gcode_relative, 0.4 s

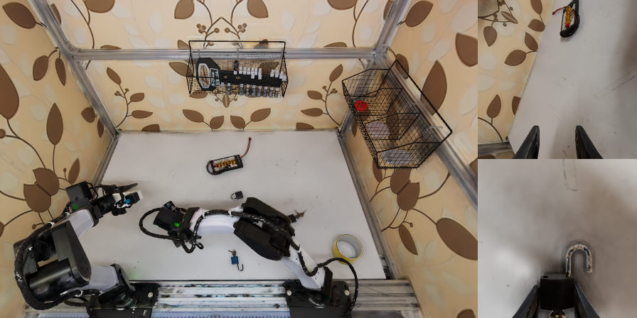R 209 145 15, 34 26 -90, 61 -79 0, 31. L 322 316 125, 73 -54 -43, -63 -27 -73, 32. Camera -156 -61 892, 63 0 -78, -1 -100 -1

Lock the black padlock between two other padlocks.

T1 G91 G1 X-0.1 Y-2.3 Z32.9 A-0.6 B0.7 C0.8 S0.0
T2 G91 G1 X0.0 Y0.0 Z0.0 A0.0 B0.0 C0.0 S31.5
